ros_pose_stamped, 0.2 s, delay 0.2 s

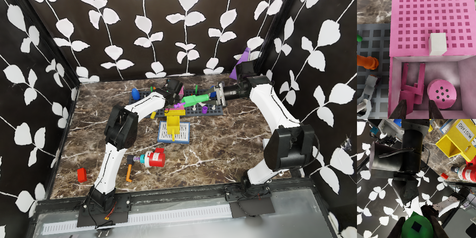R 329 -139 276, 19 89 -41, -77 -13 -63, 27. L 487 0 63, 57 -5 -82, -7 -100 1, 25. Camera -160 3 880, 55 -4 -84, -9 -100 -1
right_pose: {position: {x: 0.3293, y: -0.1389, z: 0.2764}, orientation: {x: -0.732, y: 0.409, z: 0.162, w: 0.520}}
right_gripper: {position: 0.0275}
left_pose: {position: {x: 0.4874, y: 0.0001, z: 0.0631}, orientation: {x: 0.954, y: -0.032, z: 0.298, w: 0.014}}
left_gripper: {position: 0.0251}

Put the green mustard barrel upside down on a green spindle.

right_pose: {position: {x: 0.3292, y: -0.1387, z: 0.2766}, orientation: {x: -0.732, y: 0.409, z: 0.163, w: 0.520}}
right_gripper: {position: 0.0000}
left_pose: {position: {x: 0.4841, y: 0.0021, z: 0.1059}, orientation: {x: 0.953, y: -0.031, z: 0.300, w: 0.018}}
left_gripper: {position: 0.0242}
